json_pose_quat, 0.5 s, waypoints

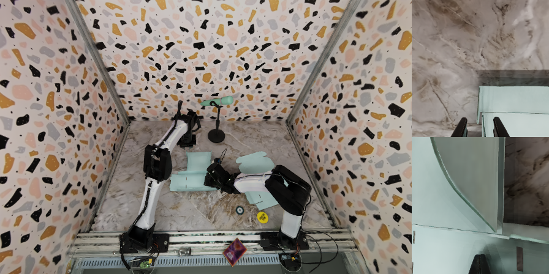R 294 27 16, 49 42 -77, 3 -89 -46, 0. L 458 145 85, 10 4 -99, 3 -100 -4, 23. Camera -129 63 868, 65 -3 -76, -2 -100 2
{"right": {"position": [0.294, 0.027, 0.016], "rotation": [0.233, -0.939, 0.043, -0.249], "gripper": 0.000}, "left": {"position": [0.458, 0.145, 0.085], "rotation": [0.019, -0.999, -0.015, -0.048], "gripper": 0.023}}

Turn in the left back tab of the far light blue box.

{"right": {"position": [0.284, 0.016, 0.002], "rotation": [0.208, -0.950, 0.042, -0.230]}, "left": {"position": [0.440, 0.155, 0.137], "rotation": [-0.030, -0.995, -0.016, -0.091], "gripper": 0.024}}
